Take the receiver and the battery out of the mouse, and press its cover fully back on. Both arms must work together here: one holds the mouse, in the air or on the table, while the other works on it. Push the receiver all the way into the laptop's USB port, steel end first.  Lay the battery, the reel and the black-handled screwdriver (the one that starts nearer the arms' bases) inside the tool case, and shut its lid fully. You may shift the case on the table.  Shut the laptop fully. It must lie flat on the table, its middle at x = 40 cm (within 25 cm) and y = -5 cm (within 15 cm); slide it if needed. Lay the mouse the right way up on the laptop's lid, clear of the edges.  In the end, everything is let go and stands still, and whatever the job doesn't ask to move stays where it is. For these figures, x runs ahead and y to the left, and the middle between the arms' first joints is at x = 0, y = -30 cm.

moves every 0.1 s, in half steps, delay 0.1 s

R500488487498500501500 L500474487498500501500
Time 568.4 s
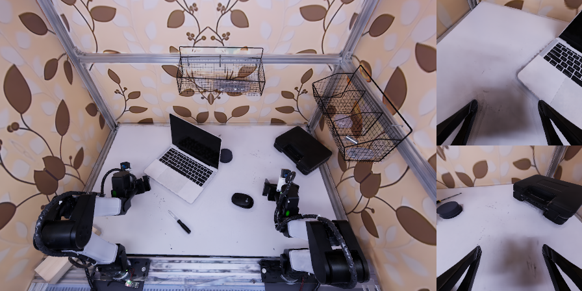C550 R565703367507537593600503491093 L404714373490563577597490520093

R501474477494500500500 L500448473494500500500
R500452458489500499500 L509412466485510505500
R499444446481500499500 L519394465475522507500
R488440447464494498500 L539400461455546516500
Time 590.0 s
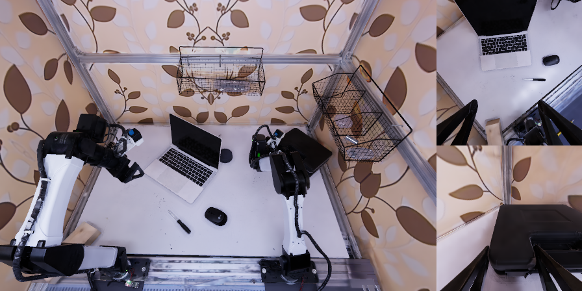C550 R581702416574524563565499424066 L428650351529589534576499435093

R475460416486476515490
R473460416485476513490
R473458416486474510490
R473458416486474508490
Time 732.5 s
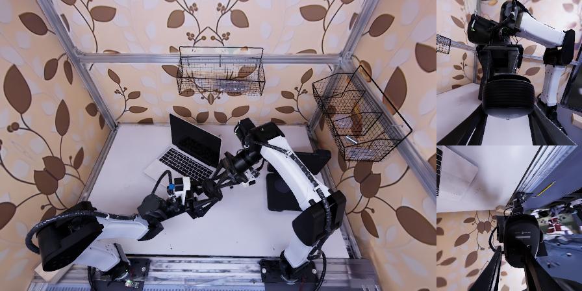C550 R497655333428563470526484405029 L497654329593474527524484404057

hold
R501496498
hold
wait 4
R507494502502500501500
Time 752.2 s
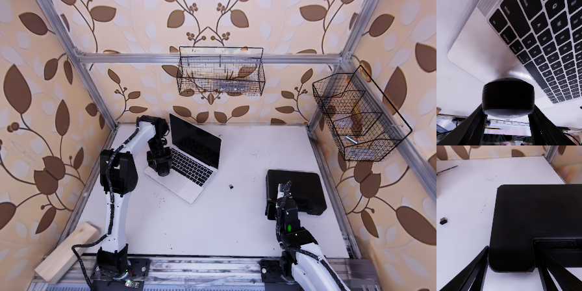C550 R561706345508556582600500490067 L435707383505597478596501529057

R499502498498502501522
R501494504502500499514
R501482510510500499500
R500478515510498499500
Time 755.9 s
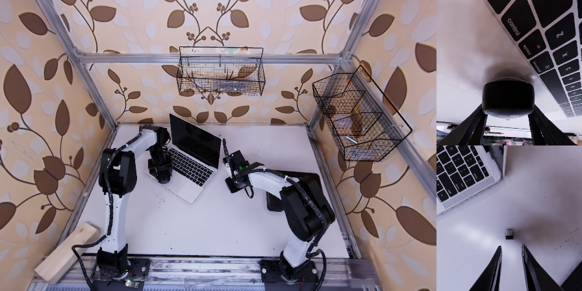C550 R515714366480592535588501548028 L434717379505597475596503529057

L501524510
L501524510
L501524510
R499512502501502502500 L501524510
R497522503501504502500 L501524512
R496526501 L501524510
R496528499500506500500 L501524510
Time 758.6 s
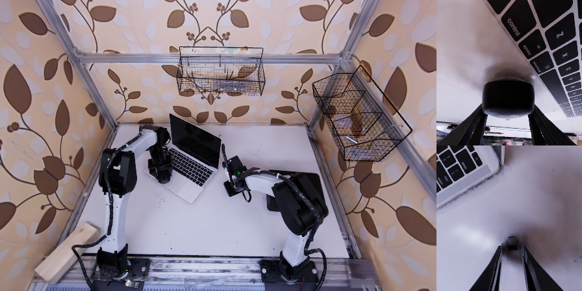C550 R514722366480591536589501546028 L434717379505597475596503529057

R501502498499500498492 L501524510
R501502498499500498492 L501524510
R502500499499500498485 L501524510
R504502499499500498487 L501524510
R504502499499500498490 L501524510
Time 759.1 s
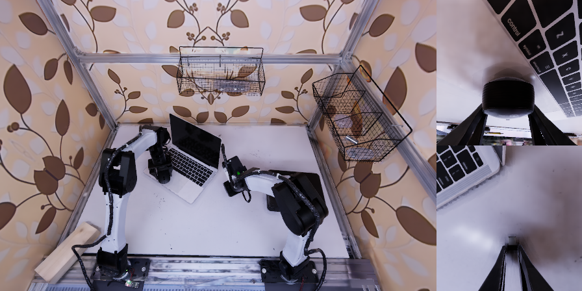C550 R514722366481591536589501546013 L434717379505597475596503529057

R504502499499500498491 L501524510
R504502499498500501495 L501524510
R501502498498500501495 L501524510
R501502498498500501495 L501524510
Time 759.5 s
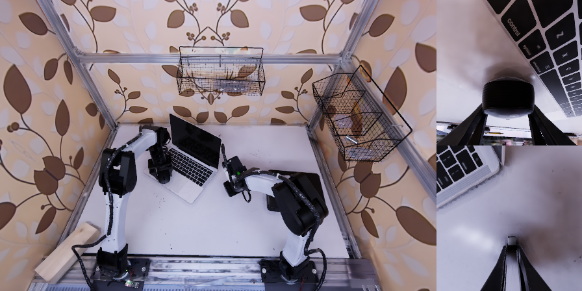C550 R514722366481591536589501546013 L434717379505597475596503529057

L501524510
L501524510
L501524510
L501524510
L501524510
L501524510
L501524510
L501524510
L501524510
L501524510
L501524510
L501524510
R502476493498496499490 L501524510
R503452489497494497490 L501524510
R501432468497460497490 L501524510
R496412453500426500490 L501524510
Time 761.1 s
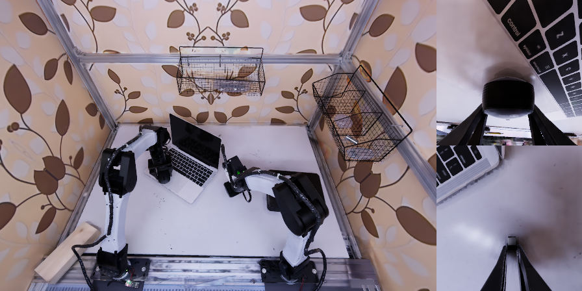C550 R516721362483594530587501549013 L434717379505597475596503529057

R461420501508410506490 L501522510
R433442549513408509490 L501524510
R411480593515424510490 L501524510
R412514605515442510490 L501524510
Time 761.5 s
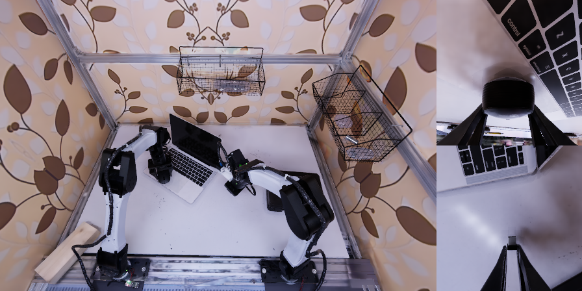C550 R509714365471593521562502579013 L434717379505597475596503529057

R437528575513462509490 L501524510
R455526551511478509490 L501524510
R468506534514486511490 L501524510
R474502531513492509490 L501524510
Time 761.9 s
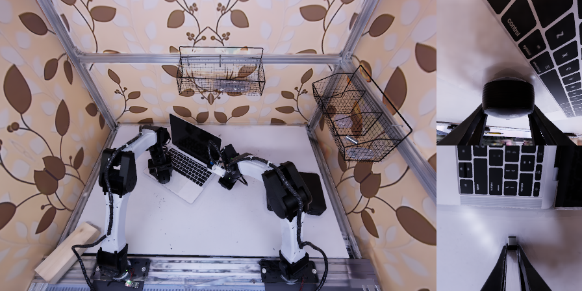C550 R503722371467593516551503586013 L434717379505597475596503529057

R482504524510494505490 L501524510
R486508517507496504490 L501524510
R491508513505496503490 L501524510
R493508511 L501524510
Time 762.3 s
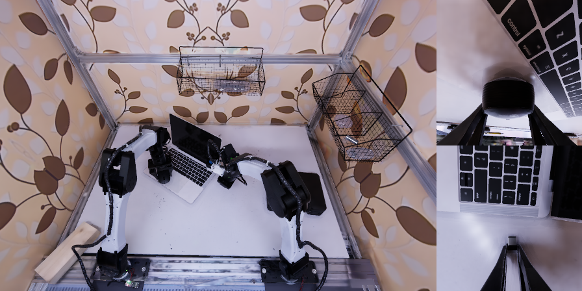C550 R502722373465592518550502587013 L434717379505597475596503529057

R495508510 L501524510
R494508508 L501524510
R494506508 L501524510
R494508508 L501524510
R496506507 L501522510
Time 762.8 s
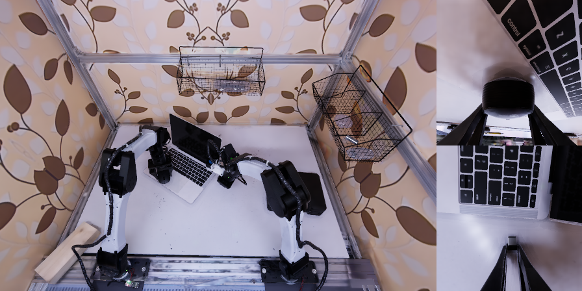C550 R501722373465592518549501587013 L434717379505597475596503529057

R495506506 L501524510
R497506505 L501524510
R497506505 L501524510
R497506505 L501524510
R499506504 L501522510
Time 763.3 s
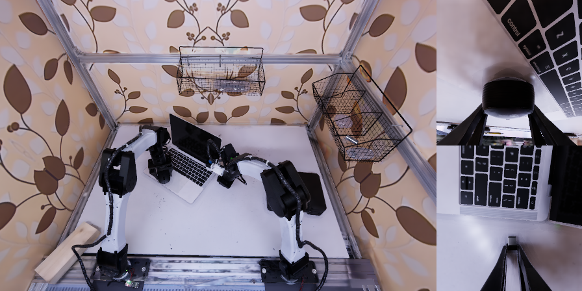C550 R501722374464591519548501587013 L434717379505597475596503529057

R501506502 L501524510
R501506502 L501522510
R501506502 L501524510
R501506502 L501524510
R501506502 L501522510
R501506502 L501524510
R501506502 L501524510
R501506502 L501522510
R502506501 L501522510
R494502502 L501524510
R487498504501498498490 L501524510
R488498503 L501524510
R484496503 L501522510
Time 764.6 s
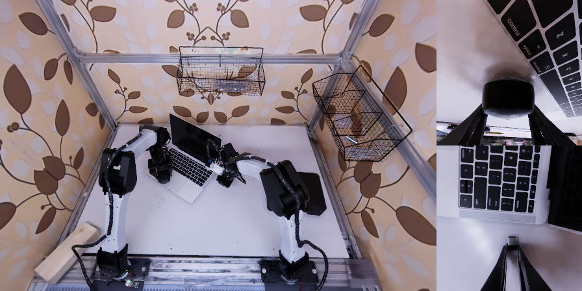C550 R500722375463591519548501588013 L434717379505597475596503529057

R483494499499498496490 L501524510
R481492499 L501524510
R482492497 L501524510
R487492498 L501524510
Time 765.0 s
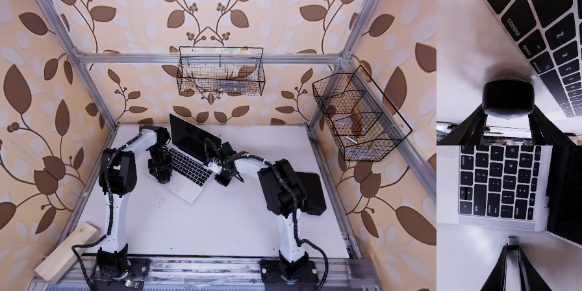C550 R498722376464591518547501588013 L434717379505597475596503529057

R485494498 L501522510
R484494501 L501522510
R485494500 L501522510
R491494497 L501524510
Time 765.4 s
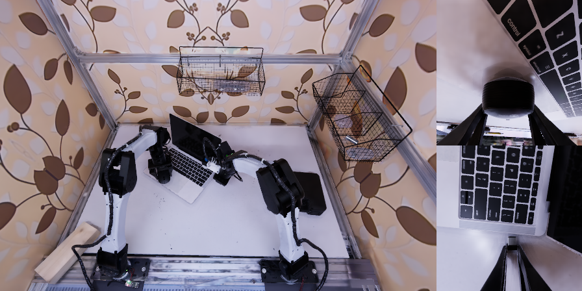C550 R496722377464592518546501589013 L434717379505597475596503529057

R492494494 L501524510
R494494493 L501522510
R494494493 L501524510
R494494493 L501524510
R494494495 L501524510
R494494495 L501524510
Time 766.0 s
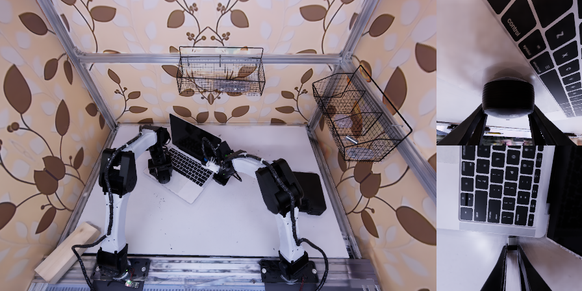C550 R496722377465592518547500588013 L434717379505597475596503529057

R499494496 L501524510
R502494499 L501524510
R502494501 L501524510
R502494501 L501524510
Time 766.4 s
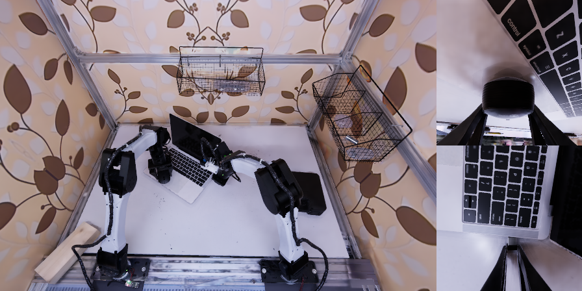C550 R495722376465592518547501588013 L434717379505597475596503529057

R502494501 L501522510
R502494501 L501524510
R502494501 L501524510
R502494501 L501524510
R501494502 L501524510
R501494502 L501524510
R501492502 L501522510
R499490502502500501490 L501522510
R495490506 L501524510
R493490506 L501524510
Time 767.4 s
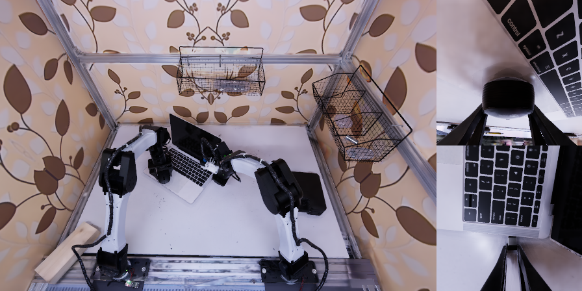C550 R495722376465592517547501588013 L434717379505597475596503529057

R494490508 L501524510
R491490511506500505490 L501522510
R491490511506500505490 L501522510
R489488512506500505490 L501524510
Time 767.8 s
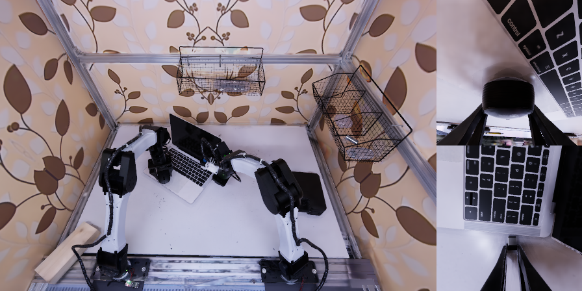C550 R496722375466593516547502588013 L434717379505597475596503529057

R489488512506500505490 L501522510
R489486512506500505490 L501522510
R489486514506500505490 L501524510
R489486514507500504490 L501524510
R490486515507500504490 L501524510
R489486518508500506490 L501522510
R489488518508500506490 L501524510
R491488517507500504490 L501522510
